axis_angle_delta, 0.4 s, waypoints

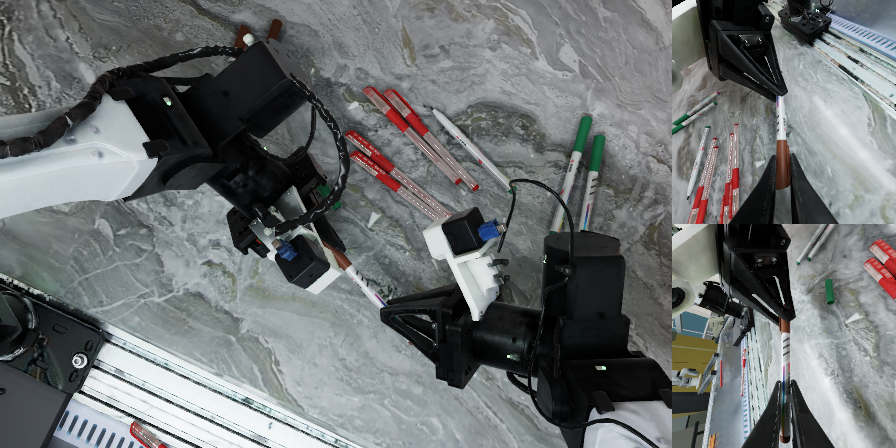R 178 -60 76, -16 85 -50, 64 -30 -71, 9. L 209 27 74, -19 -76 -62, -87 42 -25, 12. Camera 145 -10 746, 13 6 -99, 41 -91 0

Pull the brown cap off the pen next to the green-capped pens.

right position: -2.0 -1.4 -0.6; rotation: -0.55 0.83 -0.11 9.3; gripper: 0.0
left position: 1.5 1.6 -0.3; rotation: 0.80 -0.25 0.54 7.6; gripper: 0.0
